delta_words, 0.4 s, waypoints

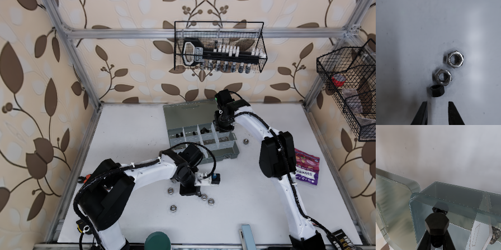R 138 835 678, -14 91 39, 18 41 -89, 13. L 24 836 357, 37 93 -3, -5 -1 -100, 23. Camera 889, -1 77 63, 100 1 0

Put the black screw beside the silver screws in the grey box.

R left 2 up 1 away 5 tipaway 1 tipleft 2 close 13 L right 5 up 5 tipright 1 open 1
